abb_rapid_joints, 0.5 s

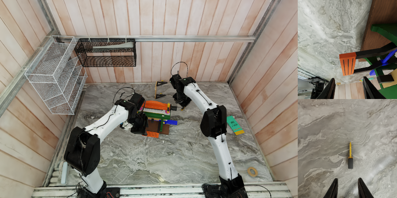R joints 22 143 138 -76 16 69, 496 -162 72, 22 -21 -95, -75 -66 -3, 33. L joints -29 99 78 -58 22 -110, 285 76 119, -2 -43 -90, 98 -18 6, 45. Camera -123 71 887, 63 -2 -78, -2 -100 0
T_ROB_R: MoveAbsJ [21.8,143.1,137.7,-76.3,16.4,69.0], vmax, fine, tool0;
T_ROB_R: g_MoveTo 32.5;
T_ROB_L: MoveAbsJ [-29.0,98.7,78.4,-57.9,22.4,-110.1], vmax, fine, tool0;
T_ROB_L: g_MoveTo 45.0;

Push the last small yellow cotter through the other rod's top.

T_ROB_R: MoveAbsJ [21.7,144.4,137.9,-77.7,14.7,68.3], vmax, fine, tool0;
T_ROB_R: g_MoveTo 33.2;
T_ROB_L: MoveAbsJ [-29.0,98.7,78.1,-57.6,22.3,-110.4], vmax, fine, tool0;
T_ROB_L: g_MoveTo 45.1;
